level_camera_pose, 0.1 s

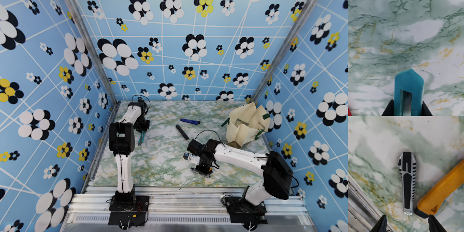R 161 811 281, 1 100 0, 44 0 90, 46. L -210 831 545, 0 100 -1, 100 0 -2, 27. Camera 885, 0 77 64, 100 0 0
R540703320501600500544500590046 L447708386500600499600500498027

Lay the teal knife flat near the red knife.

R540703320501600500543500590047 L447708386500600499600500498012
